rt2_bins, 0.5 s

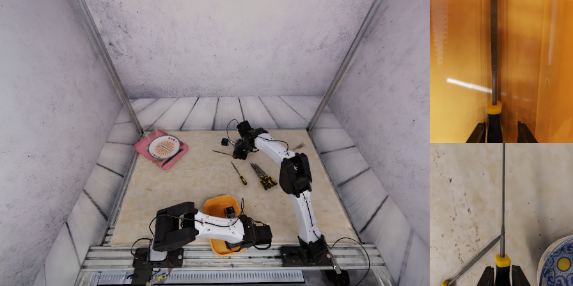R 474 -47 84, 22 34 -92, 94 -31 11, 14. L 75 -13 25, 25 8 -97, 24 -97 -2, 28. Camera -133 60 888, 66 1 -75, -1 -100 -1

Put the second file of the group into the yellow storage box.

0 128 128 128 128 128 128 255 128 129 149 129 128 128 171
